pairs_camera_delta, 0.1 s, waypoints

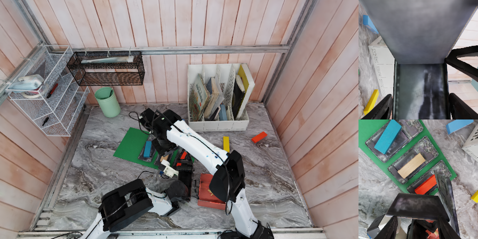R -45 116 808, 4 40 92, 83 -53 19, 51. L 33 145 828, 10 -86 50, -14 -51 -85, 75. Camera 889, -2 -63 -78

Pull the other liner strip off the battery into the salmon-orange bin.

R: position x=-4 y=-23 z=-36 rotation rx=+6.4 ry=-2.6 rz=+2.6 grip=-10 | L: position x=+0 y=+1 z=+2 rotation rx=-0.4 ry=-0.3 rz=-0.3 grip=-17
